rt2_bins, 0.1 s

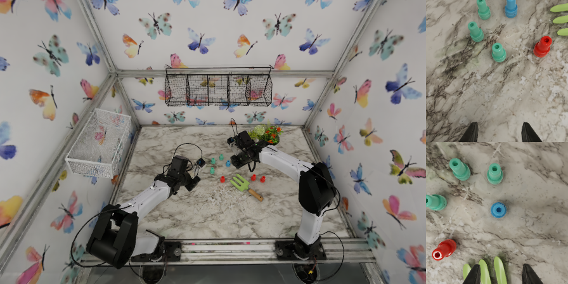R 383 -57 112, 36 22 -90, 54 -84 1, 36. L 299 146 102, 50 -43 -75, -75 -65 -13, 42. Camera -128 75 887, 64 -1 -77, -1 -100 1

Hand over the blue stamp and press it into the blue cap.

0 128 128 127 128 128 128 158 128 128 128 128 128 128 139
